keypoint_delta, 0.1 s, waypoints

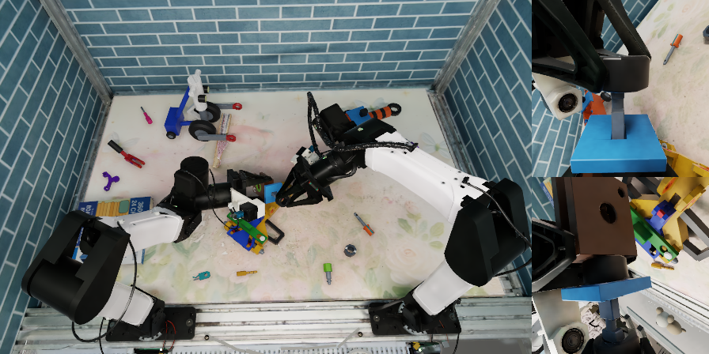R 35 647 330, -75 59 -28, 65 72 -24, 30. L -7 685 374, 94 23 26, -2 79 -61, 48. Camera 833, -1 86 51, 100 1 0

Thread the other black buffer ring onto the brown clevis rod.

R500501505508511502488491511 L500501499499489509498511493
